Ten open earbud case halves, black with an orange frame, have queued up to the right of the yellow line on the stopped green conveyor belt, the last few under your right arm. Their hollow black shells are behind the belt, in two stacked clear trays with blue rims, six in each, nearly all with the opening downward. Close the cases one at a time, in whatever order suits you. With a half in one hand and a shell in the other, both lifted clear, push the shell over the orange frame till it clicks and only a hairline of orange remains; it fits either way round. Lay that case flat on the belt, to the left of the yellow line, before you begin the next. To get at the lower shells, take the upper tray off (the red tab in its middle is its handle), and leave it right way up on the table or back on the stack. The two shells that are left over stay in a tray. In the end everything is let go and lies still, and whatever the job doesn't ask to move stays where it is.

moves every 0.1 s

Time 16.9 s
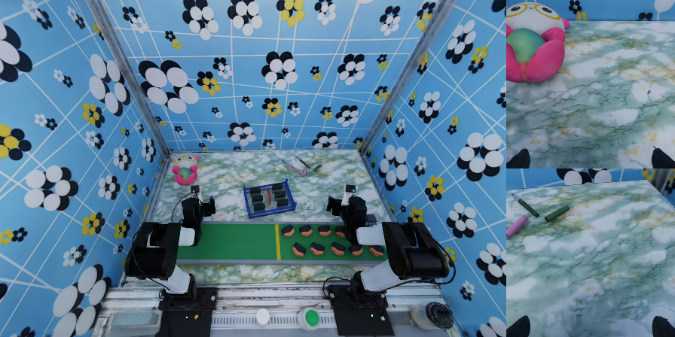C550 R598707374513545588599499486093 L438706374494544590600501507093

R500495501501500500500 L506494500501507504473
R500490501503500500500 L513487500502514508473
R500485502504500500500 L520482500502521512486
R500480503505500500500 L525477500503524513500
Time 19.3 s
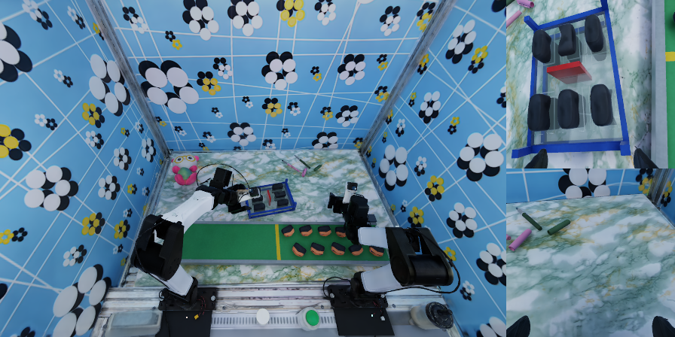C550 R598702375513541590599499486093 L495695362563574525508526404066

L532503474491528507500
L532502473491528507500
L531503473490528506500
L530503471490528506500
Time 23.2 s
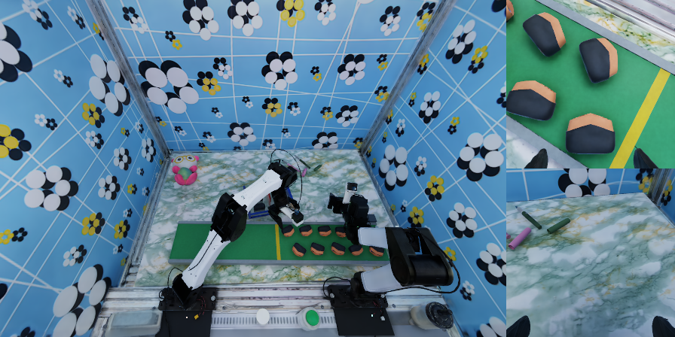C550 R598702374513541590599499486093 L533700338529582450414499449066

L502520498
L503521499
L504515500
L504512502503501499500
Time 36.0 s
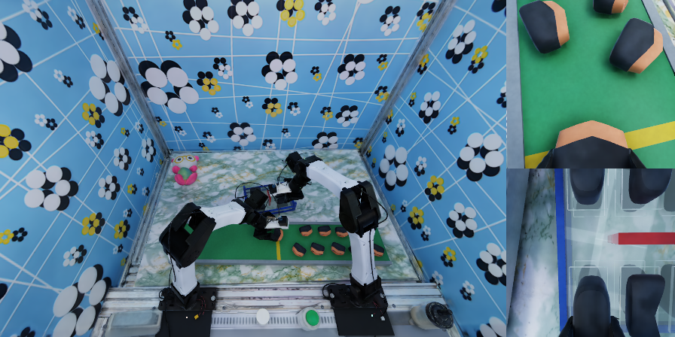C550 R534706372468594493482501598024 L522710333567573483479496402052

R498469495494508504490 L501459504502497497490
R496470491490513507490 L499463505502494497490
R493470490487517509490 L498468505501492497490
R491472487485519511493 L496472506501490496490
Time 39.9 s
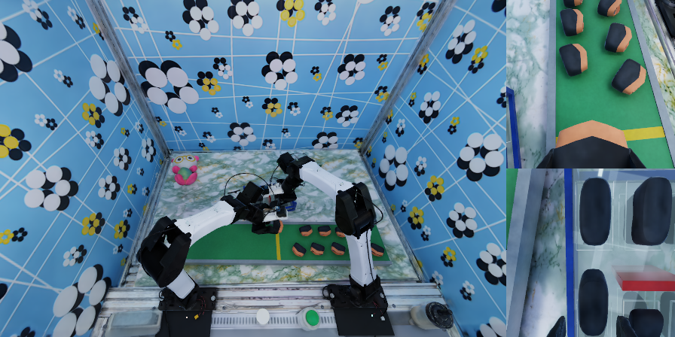C550 R526705369467594492481501598038 L521693333572570493490501401052

R499511500
R499510501
R500509501
R500510500
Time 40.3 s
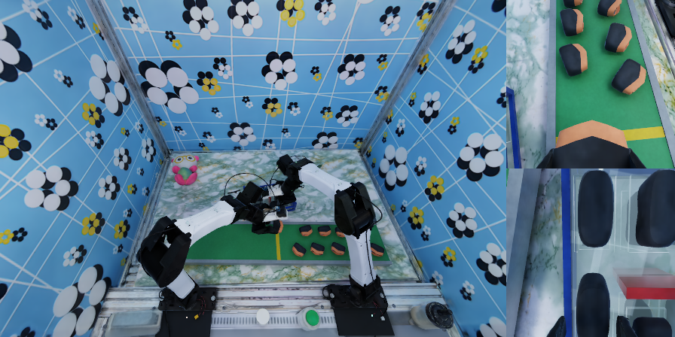C550 R526708369467594493481501598038 L521693333572570493490501401052

R500508500
R500506500
R500504500
R500503500
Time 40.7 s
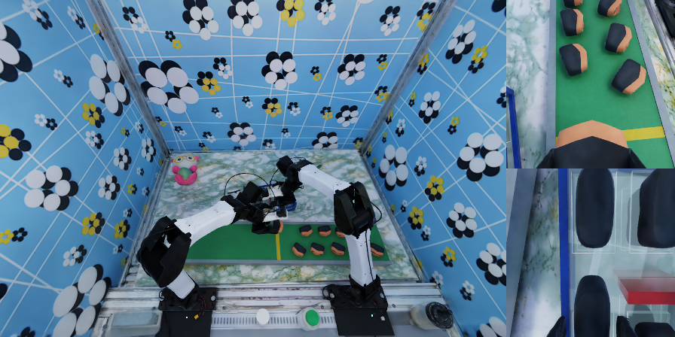C550 R525710369467594493481501598038 L521693333572570493490501401052

R501502499
R501502499
R501502499
hold
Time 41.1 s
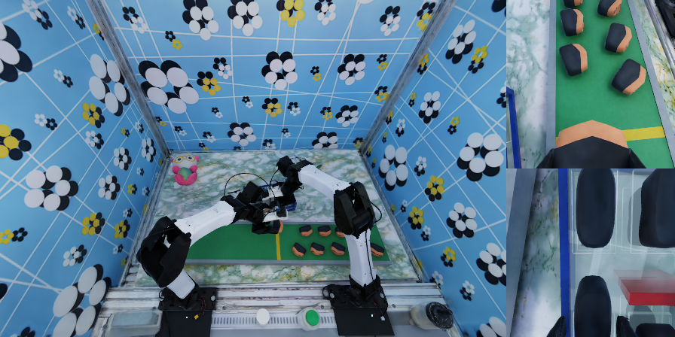C550 R526710369467594493481501598038 L521693333572570493490501401052

hold
hold
R500500500499500499474 L499500500500499500490
R500500500499500500474 L498501501500497499490
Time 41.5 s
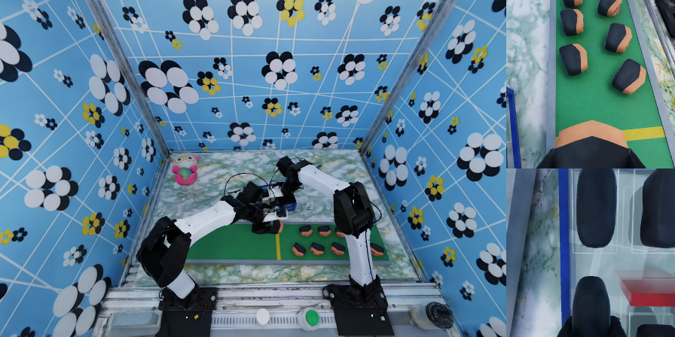C550 R526711369467594492481501598025 L521693333572570493490501400052

R500494500500500500486 L497501502500496499490
R500487500500500500489 L496501502500494498490
R500478500500500500489 L494503502500493498490
R499469501500500500489 L493505502499492497490
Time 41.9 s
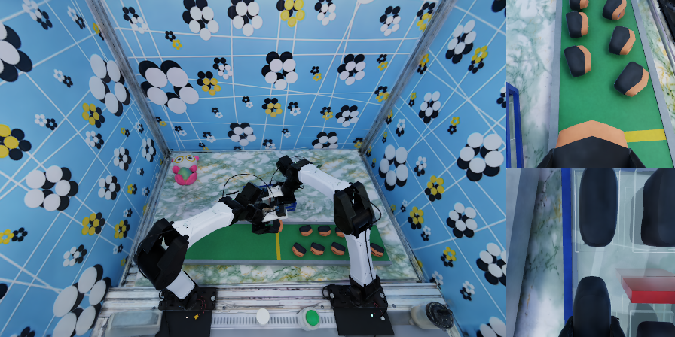C550 R526709369468594492481502598024 L520693334573568496494501400052

R499466499496506503490 L493505504500491497490
R499468496491512505490 L493504505500490496490
R500472491485518508490 L492503507501489496490
R497471488482521510490 L492502508501488495490
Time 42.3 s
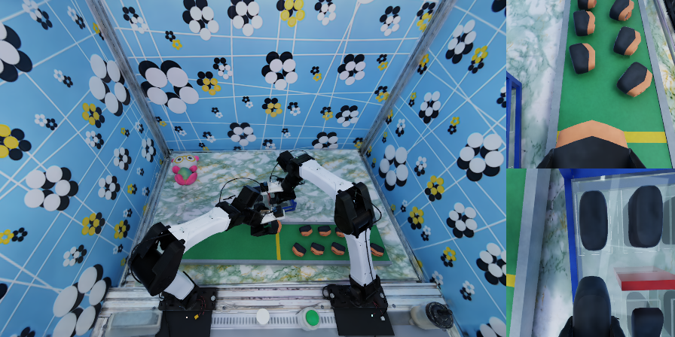C550 R525702368465593488489509599024 L519693333575566502501501400052

R496472489481522511490 L491503509501487495490
R494471489481523512490 L491503510501487495490
R492471488482523512490 L491503511502487494490
R491471487482523513490 L491502511502487494490
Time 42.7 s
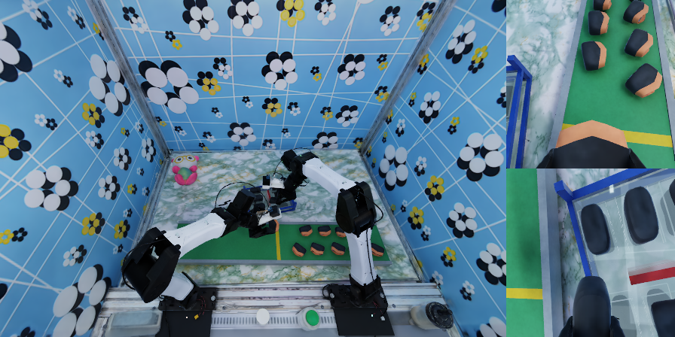C550 R524700365455587480509526596024 L517694334577563510512501401052

R492471485482522513490 L491502511502486494490
R491469486483522513490 L492501511503486493490
R490467489484522514490 L491501511503486493490
R489467490485522514490 L491501512503486493490
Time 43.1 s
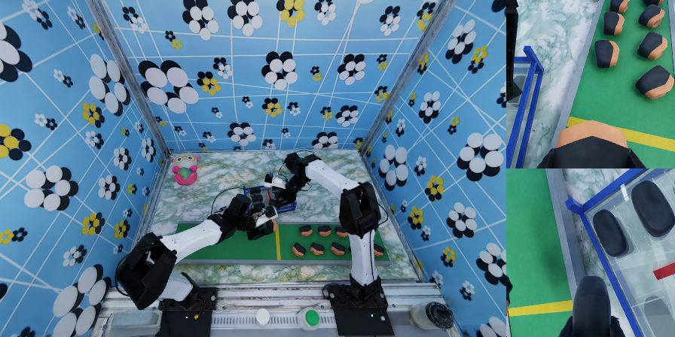C550 R523698360446580475526545585024 L514696335578560519523501403052

R489469490485522514490 L491499512503485493490
R489470490485521514490 L491499513503485492490
R488470491485521515490 L490499512503485492490
R488470492485521515490 L490499512504485492490
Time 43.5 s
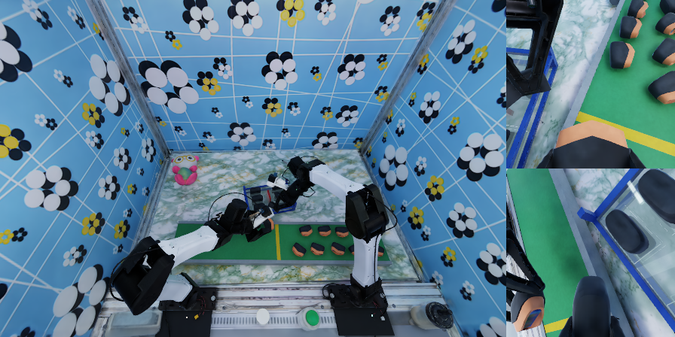C550 R522696355436572473539561569024 L512697336578556528534500406052

R488470493485520515490 L490498512504485492490
R489470494486520515490 L491497512504485491490
R489470495487518514490 L492496511504486491490
R491471496488516514490 L492496511504487492490
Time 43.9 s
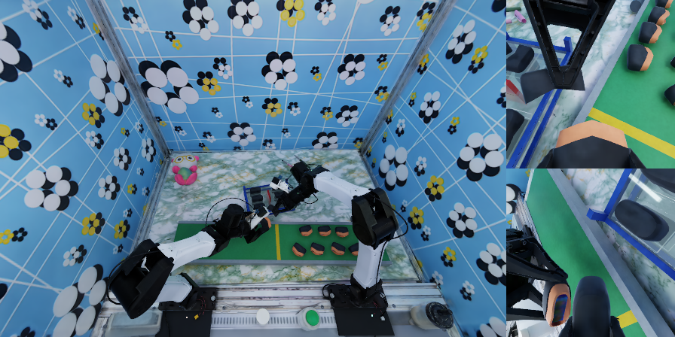C550 R520695351427563474547574548024 L509698338576552539546499411052

R491471499491513513490 L493495510504489492490
R492472499492512513490 L494494509505490492490
R492473498492511512490 L494495507504490493490
R493473497491511512490 L493495507504490493490
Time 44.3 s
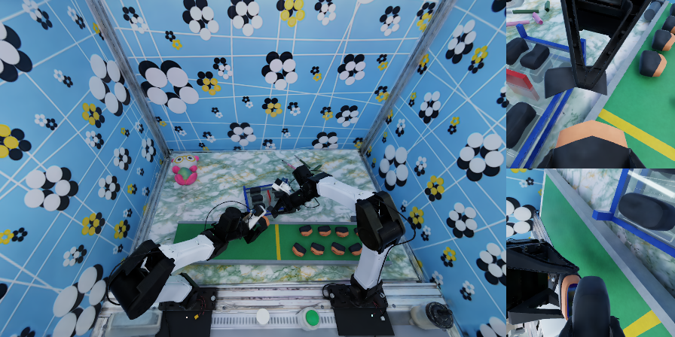C550 R519694349421556477548581532024 L508698340575548546553498415052

R493473500495508511490 L495495506504492494490
R494474502499505510490 L496495505504494495490
R495475504502502509490 L497495504504496496490
R496476503503501508490 L498496503503498497490
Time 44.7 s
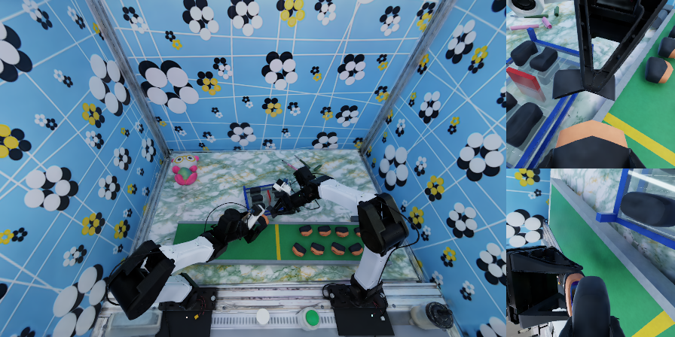C550 R518693348418553478548584525024 L507697341574546550557498418052

R497477502504500507490 L497498502502498498490
R497478501504500507490 L497498501502498498490
R498481501504499506490 L497499501502498498490
R499488501503500504490 L498498501
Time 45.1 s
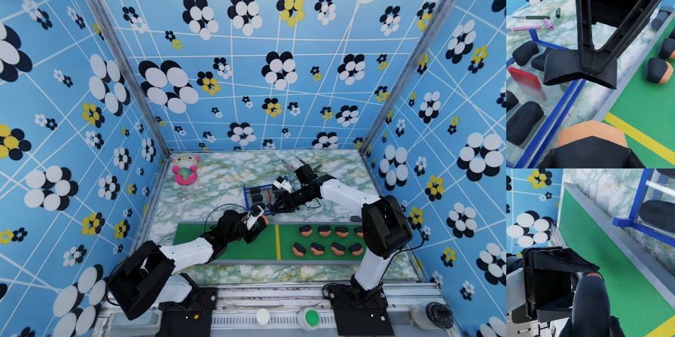C550 R517688349415549480543586527024 L507698341574544551557498418052

R500496501 L500497502
L500497502
L500499501
hold
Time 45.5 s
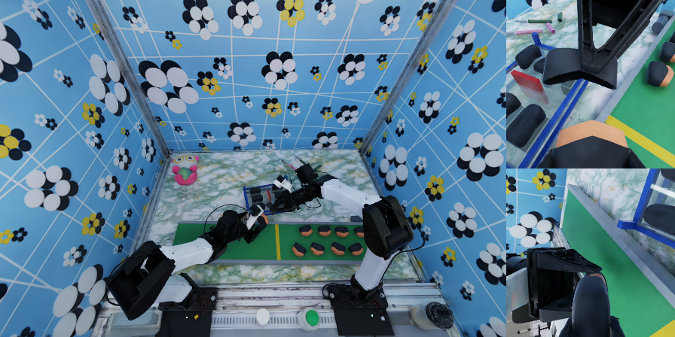C550 R517687349415548480542586528024 L507697341574543552558498418052

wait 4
R500501499500498500490 L503498503
R500502499501497501490 L505496505
R500502499501497501490 L506496506
R499502499 L507494508501500499490
R499502499 L507494508
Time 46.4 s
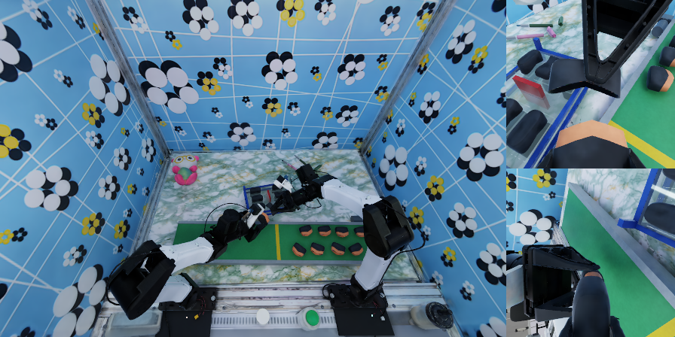C550 R518687349415548480541586529024 L507696342575542552558499418052

R499502500 L506496507
R499503500 L506493508
R499502500 L506494508501500499490
R499503501 L506496507
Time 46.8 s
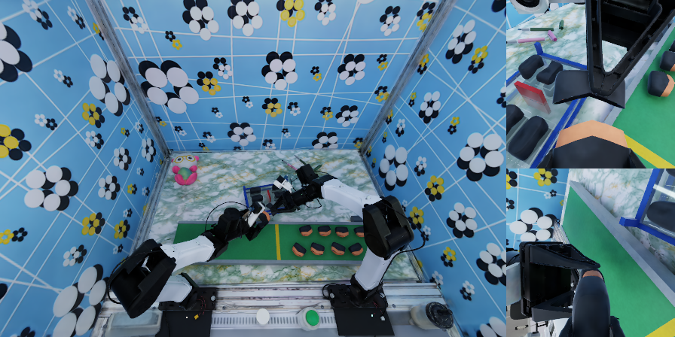C550 R518687348415548479541586530024 L508694343575541552558499418052

R499503502 L506496506
R499502502 L505495506
L504495506
L504497504
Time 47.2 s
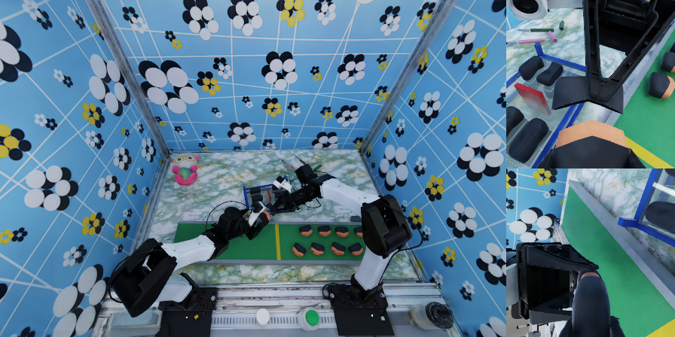C550 R517688348415547478541586530024 L509694344575540552558499418052

L504497504
L504497504
L503498504
L501501501
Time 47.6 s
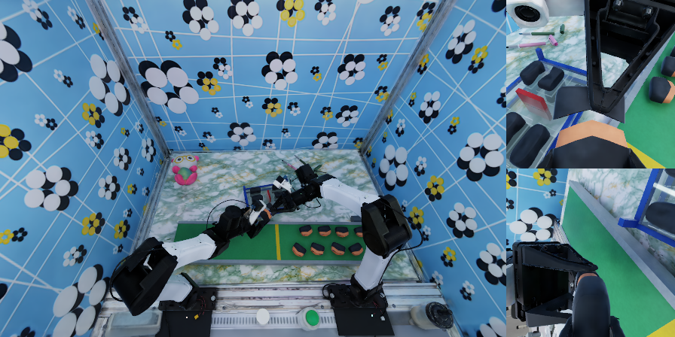C550 R517688348415547478541586530024 L510693345575540553558499418052

L500502500
L500502500
L500502499
L500502499
hold
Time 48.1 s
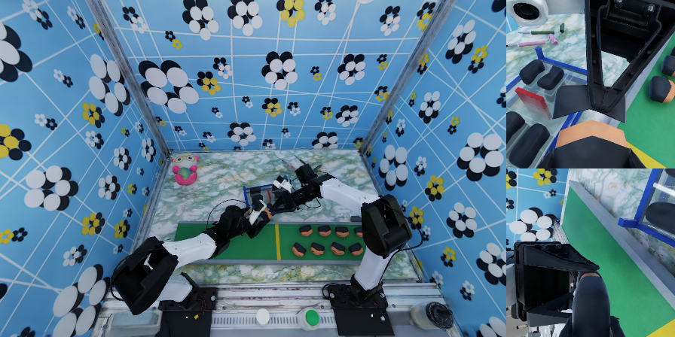C550 R517688349415547478541586530024 L510693345575540553558499418052

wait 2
L500499501
L502498502
L503496504
L503495504501500499490
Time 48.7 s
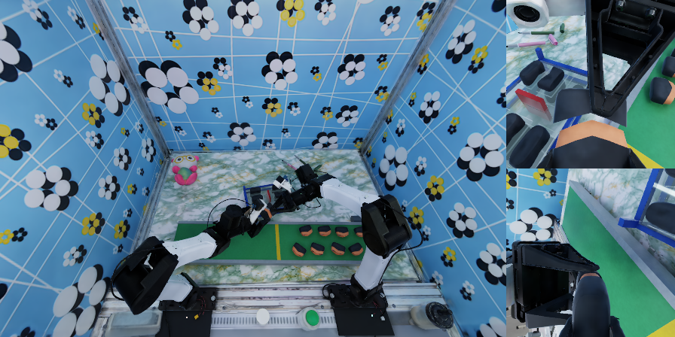C550 R517688349415547478541586530024 L510692345575540553558499418052

L503496504
L502496503
L503496504502500499490
L504495504
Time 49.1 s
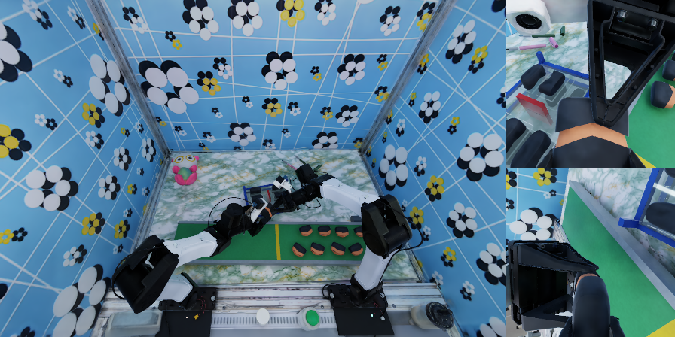C550 R517688349415547479541586530024 L511692346575540553558499418052

L505497504505503496490
L507496505508506492490
L509495505510506489490
R498500497 L508494503510505488490
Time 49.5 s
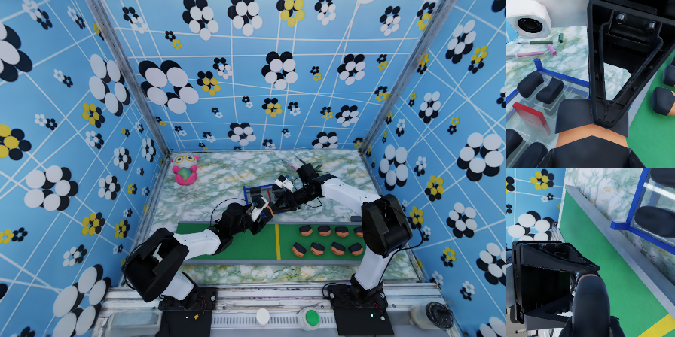C550 R519689350415548481542586529024 L513692349578534552556499417052

R496498495 L506494499509504491490
R496497495 L502493498506503494490
R495496494 L501492497505502495490
R495496495 L501492497504502496490
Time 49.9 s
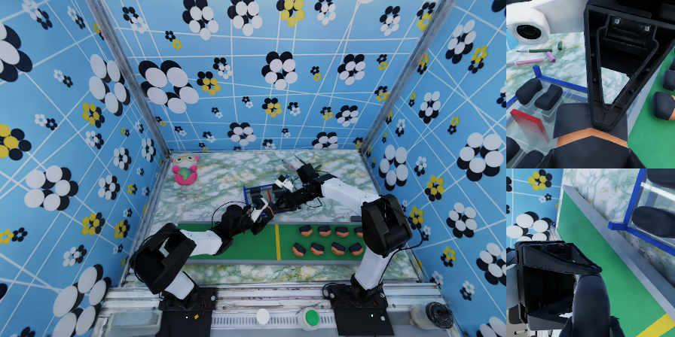C550 R519689350415549481543586529024 L514693349580529552555500416052

R496496495 L501492497504502496490
R496496495 L502492498503502497490
R497496496 L502493498503502497490
R499497498 L501496498502501498490
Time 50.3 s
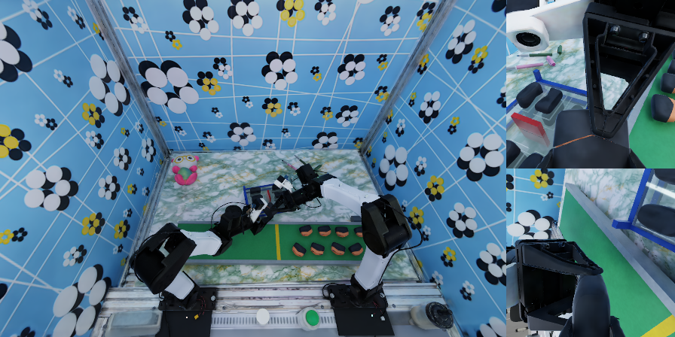C550 R518689349415548480542586529024 L514692349581527552554501416052

R499498498 L501497499
L501497500
L501497500
L501497500
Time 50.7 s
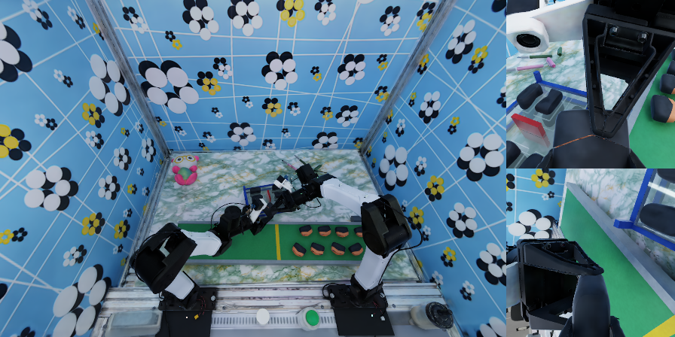C550 R518688349415548479542586529024 L514692349581526552554501416052

L501497500
L501498500
L501498500
L501497500
L501498500
L501498500
L501498500
R500499500500500500516 L501498500
R500499499500500500516 L501498500
R501500500500500500511
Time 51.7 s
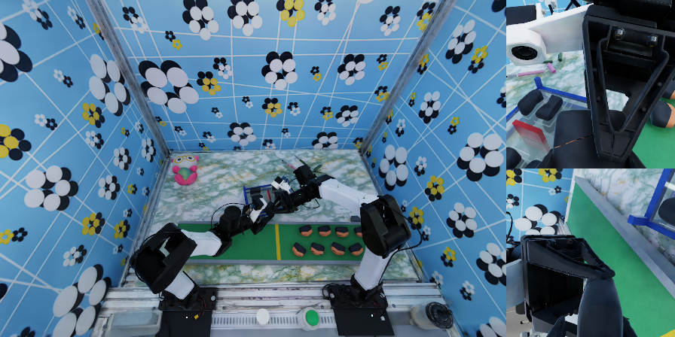C550 R516687347414545476538588529038 L514690349582523553554502416052

R508504508501503497500 L499504500
R509505510502504496500 L498507500497500502490
R508505508502503496500 L498507500497500503490
R509504508502503496500 L499507500497500503490
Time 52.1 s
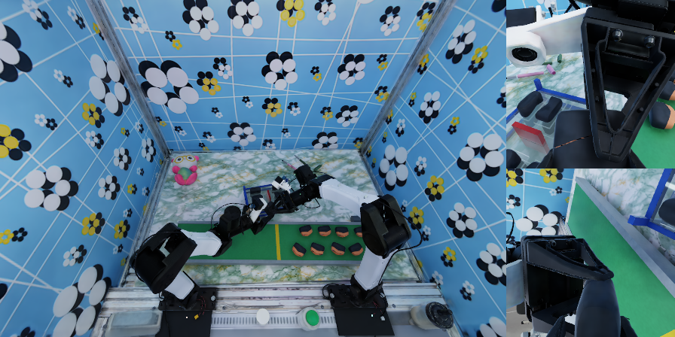C550 R516687347414545476538588529039 L514690348582523552553502415052

R509502507502502496500 L499506500498500502490
R513497509501501497500 L499503501
R516492511502501497500
R517491510506498497500
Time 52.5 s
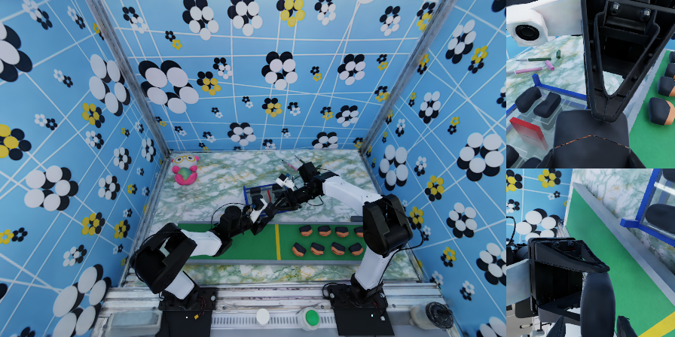C550 R520685350414546479539587529039 L514691348582525552553501415052

R517495503509495497500
R515501494512491496528 L498500499499502504490
R514505490515488495528 L495500498499503508490
R513505488519485495514 L491499496499505512490
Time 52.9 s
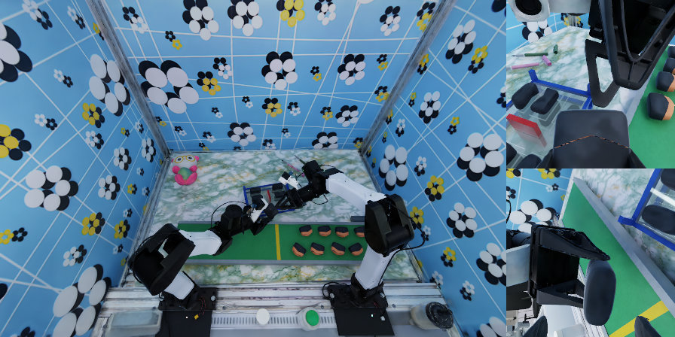C550 R524684349416549477537583541066 L514691348582529550552501414052

R513504486522484495500 L487498494499507514490
R513504484523482496500 L484502491498509517490
R513506483523481496500 L483508488496510519490
R513511480522480495500 L481513485495512520490
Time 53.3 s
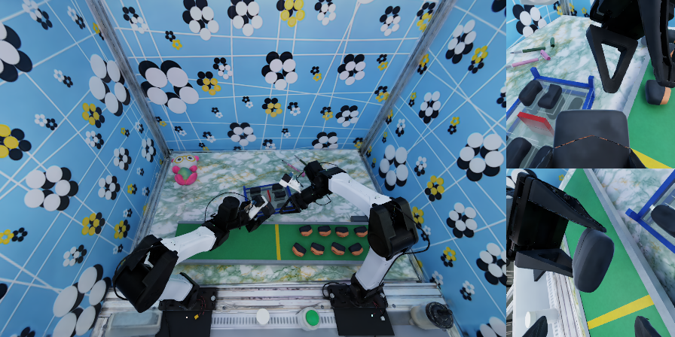C550 R527684346420555476529570565066 L510688347580540544545507411052

R513515478520479494500 L480515483494513520490
R514516476519478494500 L478517482493514519490
R513516476518477494500 L478516480493514517490
R513517474518476495500 L477516479492515515490
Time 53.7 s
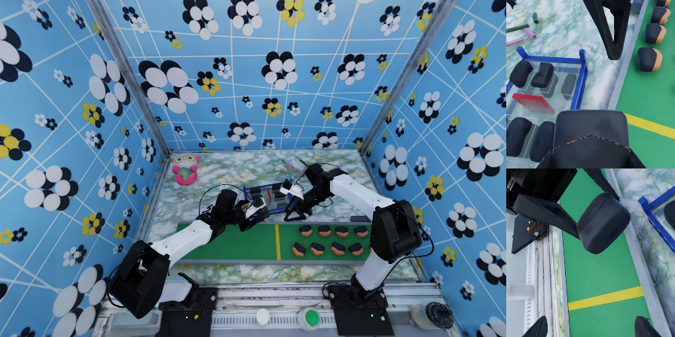C550 R530686341425561474515554583066 L504691345577555533534509406052

R513517474517476495500 L477515478492515514490
R514517474516475495500 L478514478492516512490
R514517475516475495500 L479515478492516511490
R515518474515474496500 L480519478491516509490
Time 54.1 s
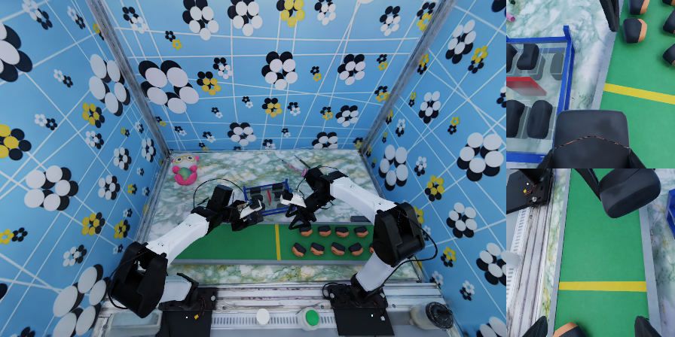C550 R533689335432567470496537593066 L498693343573565522522508403052

R516518474514474496500 L480522478490516508490
R516518475513474496500 L481522478489516506490
R516518475513473496500 L483520478490515505490
R517519475512473496500 L486520479491514503490
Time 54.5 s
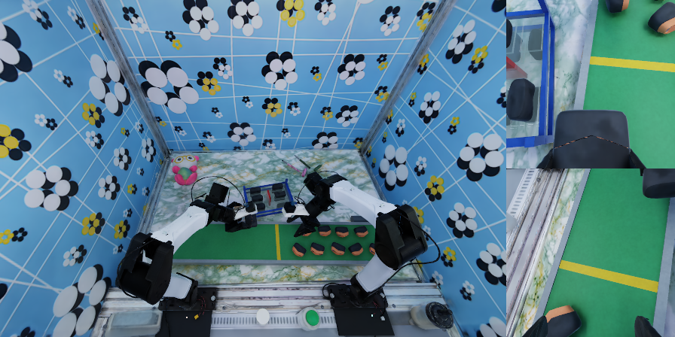C550 R536693330439572466473521594066 L493698341570571509510503401052

R518519475511473496500 L488520479491513501490
R519520475510472496500 L492522482492510500490
R519520475510472496500 L495522485494507499490
R518521475508473496500 L498521487495505498490
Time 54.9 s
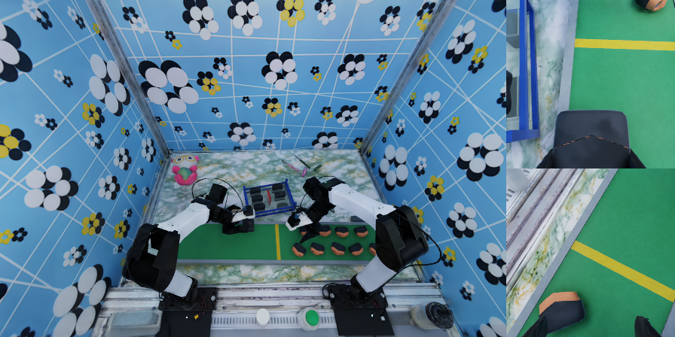C550 R539697325447576463450508586066 L491704339569572501503499400052

R518519477506475496500 L499521487496503498490
R516517480505479496500 L498522487495502499490
R514513484502485495500 L498517487495502499490
R513512485501487495500 L498513488495501499490
